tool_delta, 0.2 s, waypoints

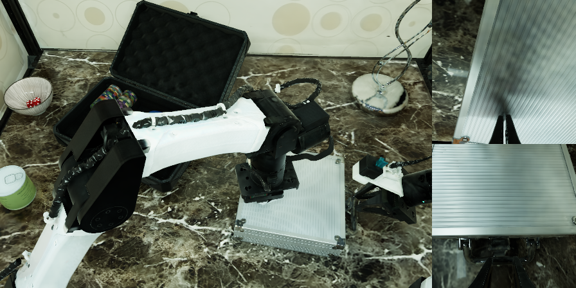R 290 663 362, -65 74 17, 22 -3 98, 24. L 93 641 357, 6 100 3, 99 -6 16, 4. Camera 719, 0 79 61, 100 0 0

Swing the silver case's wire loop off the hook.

R492496501503499502499 L500499530504499500499
